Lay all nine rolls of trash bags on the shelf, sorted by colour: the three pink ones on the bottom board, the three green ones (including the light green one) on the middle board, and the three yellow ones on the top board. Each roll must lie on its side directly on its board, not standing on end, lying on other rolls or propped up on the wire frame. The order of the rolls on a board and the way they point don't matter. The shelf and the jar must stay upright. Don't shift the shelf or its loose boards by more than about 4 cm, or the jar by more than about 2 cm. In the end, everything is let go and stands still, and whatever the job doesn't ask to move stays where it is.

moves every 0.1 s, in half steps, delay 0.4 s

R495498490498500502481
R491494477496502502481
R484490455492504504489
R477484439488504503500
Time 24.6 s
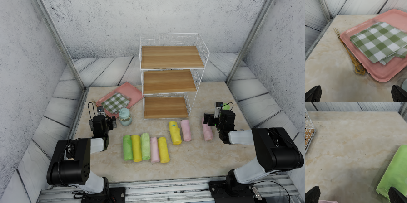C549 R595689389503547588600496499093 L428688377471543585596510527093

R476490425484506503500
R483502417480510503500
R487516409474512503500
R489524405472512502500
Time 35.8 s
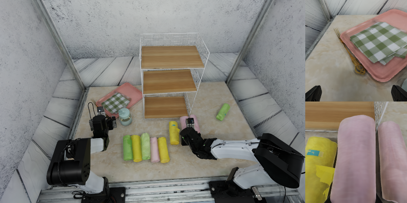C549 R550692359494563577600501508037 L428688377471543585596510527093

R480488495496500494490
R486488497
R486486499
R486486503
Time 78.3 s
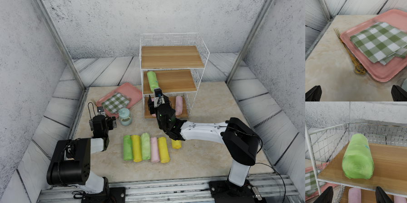C549 R505645383478505597597491522062 L428688377471543585596510527093

R551500439479512511500
R551512441475510509500
R551514445475512509500
R551514447473512509500
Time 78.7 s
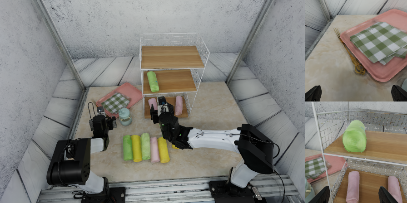C549 R510648373480513597597493521066 L428688377471543585596510527093

R549516447474512507500
R549520447474512507500
R547522447474510507500
R543526446472510506500
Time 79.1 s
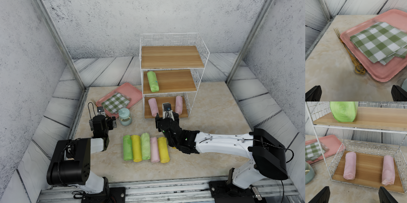C549 R517657365483530594598496519066 L428688377471543585596510527093

R539526448472508506500
R537526448472510504500
R535528452472510504500
R522506465482506507500
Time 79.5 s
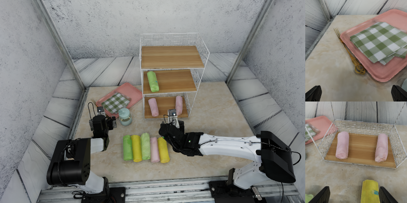C549 R525668357491548587599497512066 L428688377471543585596510527093

R516506473486506507500
R511504481488504505500
R507504484490504505500
R503498490494502506500
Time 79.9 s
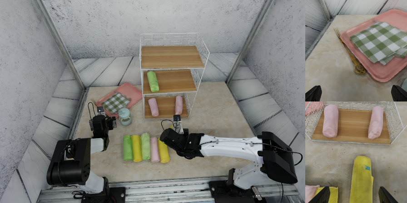C549 R532678350497564577600496507066 L428688377471543585596510527093

R498500498498500504500
R498498504500500504500
R495494510
R493490514504500506500
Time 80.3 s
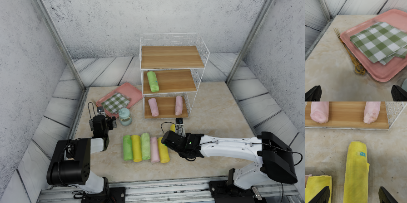C549 R535683347500571571600496504066 L428688377471543585596510527093

R489486515506498506500
R485486515506498506500
R485486515506498506500
R483480515508498506500
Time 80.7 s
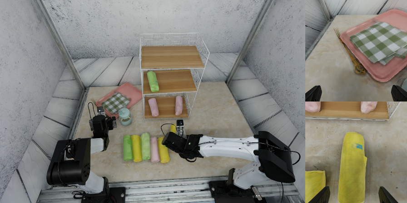C549 R537687346502574567600495503066 L428688377471543585596510527093

R485474513510498507500
R483470513510496507500
R483468513510496507500
R483468513512496509500
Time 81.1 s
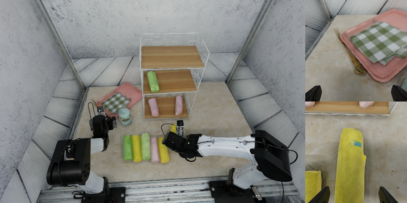C549 R537690346503576565600494502066 L428688377471543585596510527093

R483468513512498507500
R485468513510498507500
R489470511510498505500
R489472509510498505500
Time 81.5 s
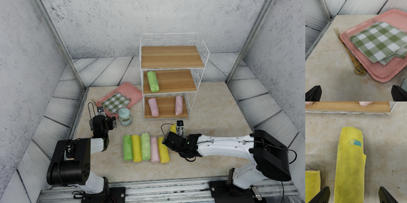C549 R537690346503576565600495502066 L428688377471543585596510527093

R491474510508500504500
R494480508506500502500
R496490504
hold
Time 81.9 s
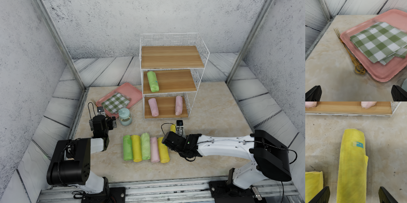C549 R536689347501575567600496503066 L428688377471543585596510527093

hold
hold
hold
hold
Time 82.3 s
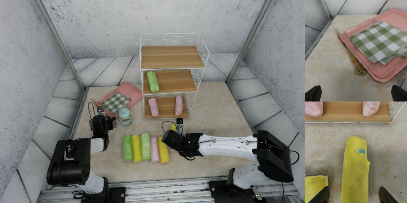C549 R535686348500573569600497503066 L428688377471543585596510527093

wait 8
R504520500
R504538502
R504560502
R504576502
R502574504502496500500
R500564506506492502500
R496542508514488505500
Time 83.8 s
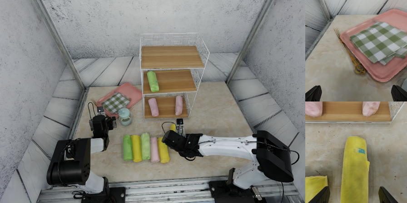C549 R536689348500572569600498503066 L428688377471543585596510527093

R493530510520486505500
R493518510528488504500
R493512510532490504500
R491506510534492504500
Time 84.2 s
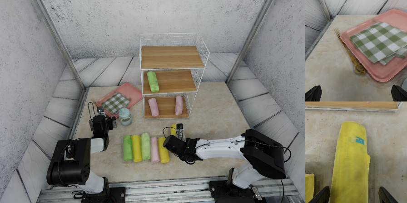C549 R537698348499572569600496505066 L428688377471543585596510527093

R490502507536494504500
R490498507536496506500
R490498507534498506500
R494496508532500506500
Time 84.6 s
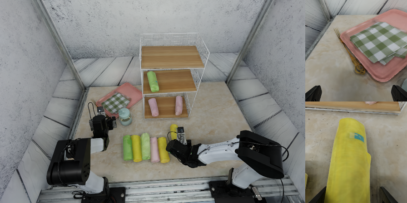C549 R538702348495564577600497509066 L428688377471543585596510527093

R492494508532500508500
R494494506528500508500
R496494504526500505500
R496492502522500505500
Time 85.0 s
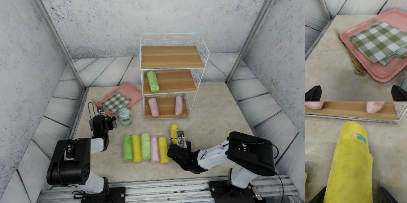C549 R537703349492550586599496511066 L428688377471543585596510527093

R496494502518500505500
R498496500512500505460
R500498498506498502460
R502502496504498500460
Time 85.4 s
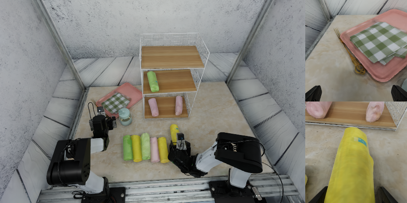C549 R537703349492540591599496511066 L428688377471543585596510527093

R502502496502498500460
R500502496502498500460
R500502498500500500460
R500484498
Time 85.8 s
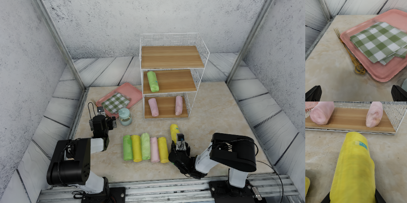C549 R537702350491536593599497511044 L428688377471543585596510527093

R502464500
R500430502
R498404504
R498386506500502500490
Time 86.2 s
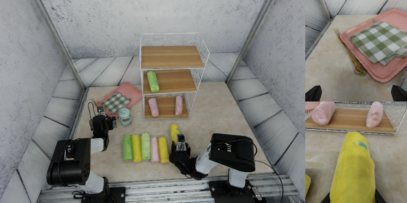C549 R537702349490535593599497511044 L428688377471543585596510527093

R500384508498504494490
R506382508497508488490
R512380509495510486490
R518376509493512486490
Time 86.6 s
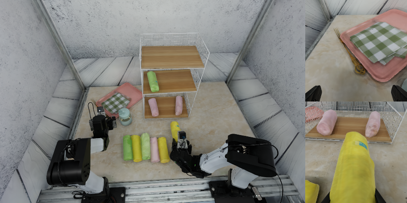C549 R536691349489534594599500511044 L428688377471543585596510527093

R524374509493512486490
R528372508493512488490
R532370508493514488490
R535368510493514490490
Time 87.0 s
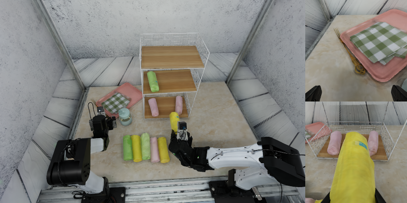C549 R533667351491532594600501509044 L428688377471543585596510527093

R539364510495516490490
R541366510495516490490
R541372512493514488490
R539380514493514488490
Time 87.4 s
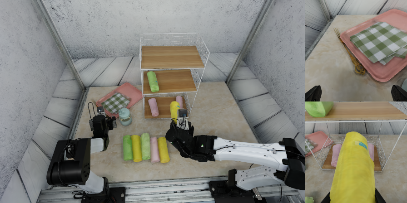C549 R531648353495534594600499506044 L428688377471543585596510527093

R541384516493514488490
R541392518493512490490
R543398520495512490490
R545408525495512490490
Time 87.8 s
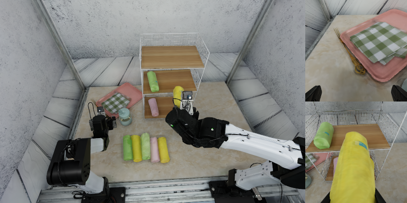C549 R533621356500534594600500500044 L428688377471543585596510527093

R541416526495510490490
R537436524495506490490
R533456518495504490490
R528482508493500490490
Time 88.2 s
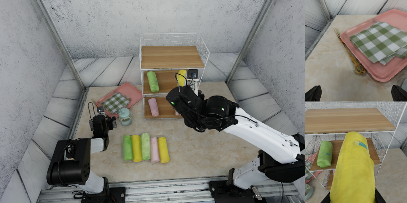C549 R534604360505534594600501495044 L428688377471543585596510527093

R520496501492498492490
R516506497492498492490
R514504497492498496490
R512504499494498498490
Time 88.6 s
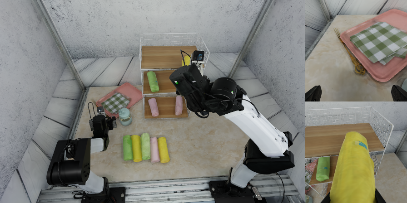C549 R537591365509532594599500490044 L428688377471543585596510527093

R510502499
R510502499
R508500496
R506496496
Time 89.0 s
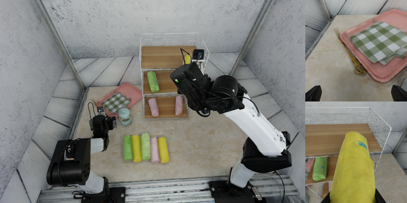C549 R538592365510533594599497490044 L428688377471543585596510527093

R506494496
R506492498
R506492498
R506492498
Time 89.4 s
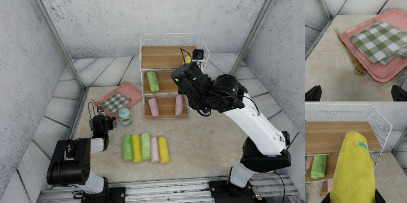C549 R538593365510535593599495491044 L428688377471543585596510527093

R504492496
R504492498
R500496500
hold
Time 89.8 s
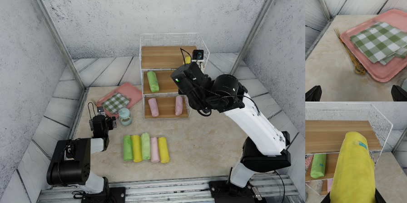C549 R539593365510536593600495491044 L428688377471543585596510527093

hold
hold
R501502518
R502504534
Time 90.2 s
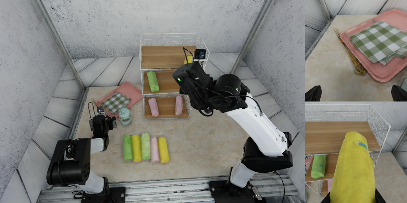C549 R539592364510535593600496491044 L428688377471543585596510527093

R505504556502502500490
R504504570502502500490
R498508578
R491516586
R481526591498494498490
R473532597496492496490
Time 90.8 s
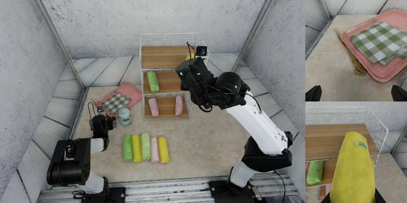C549 R542592370512534593599497488044 L428688377471543585596510527093

R471534597496492496490
R473528595498492498490
R479518587500492500490
R482512577500492502490
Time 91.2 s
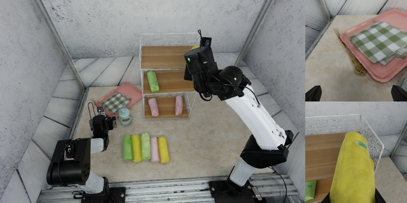C549 R547591383515533593599498485044 L428688377471543585596510527093

R481510557500492502490
R479518549498492500490
R479524545498492498490
R479524545498494500490
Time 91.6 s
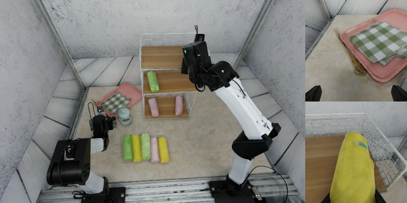C549 R547594396515534593599497485044 L428688377471543585596510527093

R480522537
R480524533
R482524529
R484526531
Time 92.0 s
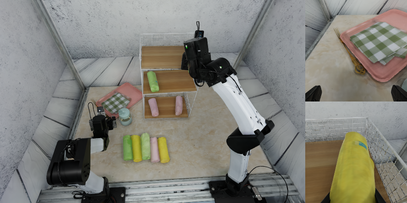C549 R547594401514533593599497487044 L428688377471543585596510527093

R484530531
R482534529
R480536529
R482536527
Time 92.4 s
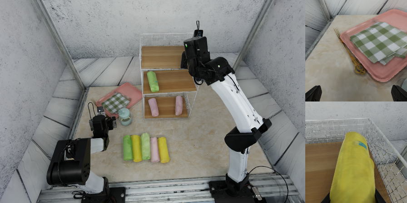C549 R547595404513533594599498487044 L428688377471543585596510527093

R483528521498496500524
R485518517500496500524
R487512513500496502522
R489514511
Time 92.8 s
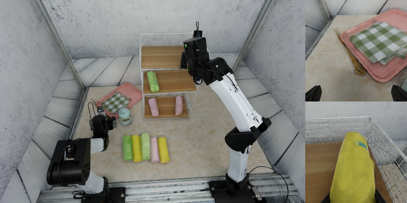C549 R546598406513534593599497487044 L428688377471543585596510527093

R489516509
R490516507
R492516508
R492516506
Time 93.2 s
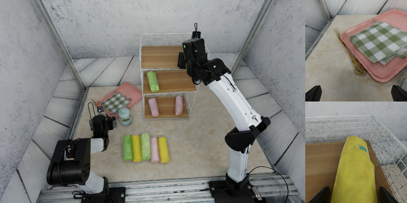C549 R546598407513533594599498487067 L428688377471543585596510527093

R494516506
R496512506
R496508504
R498506504
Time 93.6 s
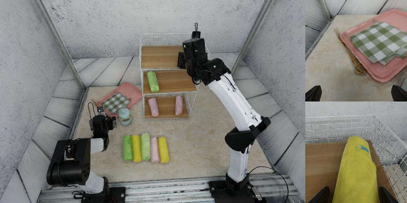C549 R545598407511533594599498489067 L428688377471543585596510527093

hold
hold
hold
hold
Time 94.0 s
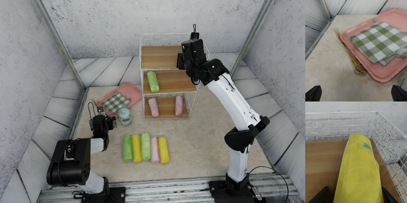C549 R545600408511534593599498489067 L428688377471543585596510527093

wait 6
R499490486
R497484474
R495480452
R496480432
R495478412
R502470398
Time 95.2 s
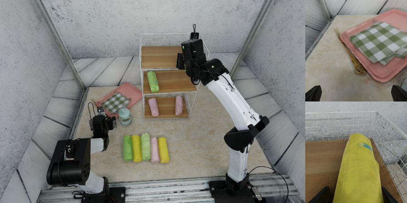C549 R545599407511534593599498489067 L428688377471543585596510527093

R512464396504506500500
R516466401504508500500
R513482403502508500487
R509498402498506498487
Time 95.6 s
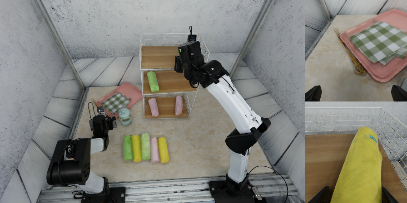C549 R541599399509536593600496492067 L428688377471543585596510527093

R507518402494506498493
R507526406494506498500
R509538412494506498500
R509544416492504498500
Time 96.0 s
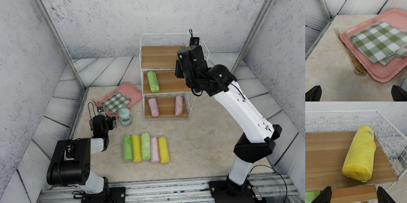C549 R539595387508534594600498492058 L428688377471543585596510527093

R508548422492504498500
R508550426494504500500
R508554430494504500500
R508556432494502500500
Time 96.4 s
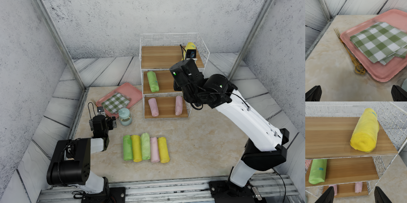C549 R535602372507540592600495495055 L428688377471543585596510527093

R508554436496502502500
R508554436496502502500
R507554438496502502500
R507554440496502502500
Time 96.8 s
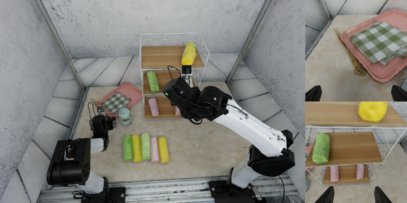C549 R532611363505545589600494497055 L428688377471543585596510527093

R509556442496500500500
R509556444496500500500
R509556444496500500500
R505558444496500502500
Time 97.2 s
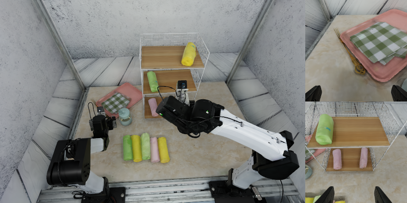C549 R528624353503550586600494500055 L428688377471543585596510527093

R505562444494500502500
R505564444494498502500
R505564446492498504500
R503566446492498504500
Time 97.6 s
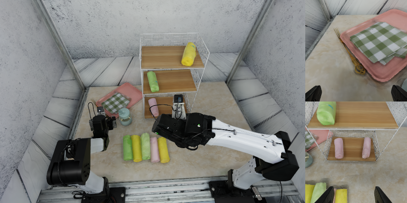C549 R526635345501554584600493503055 L428688377471543585596510527093

R501564448492498506500
R499566448492498506500
R497572450492498504500
R497576452490498501500
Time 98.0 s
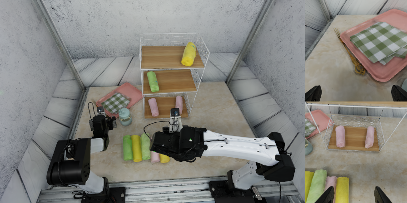C549 R524646337500557582600493505055 L428688377471543585596510527093

R495580454490498499500
R495586454490498497500
R494588456492498498500
R496586460492498500500
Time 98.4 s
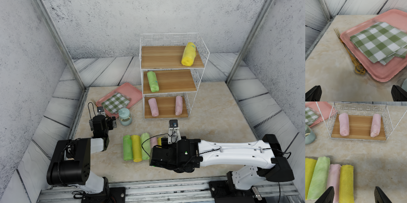C549 R522655330497560580600496507055 L428688377471543585596510527093

R502560472
R503554480496500500500
R505550486496500498500
R507556486496498496500
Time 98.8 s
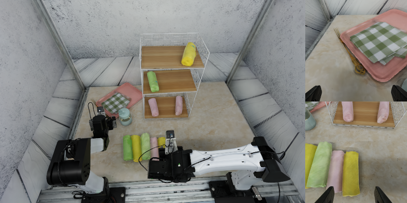C549 R519670323495565576600497509055 L428688377471543585596510527093

R511548487498498494500
R511540491498498494500
R510532495500498494500
R512530499500498494500
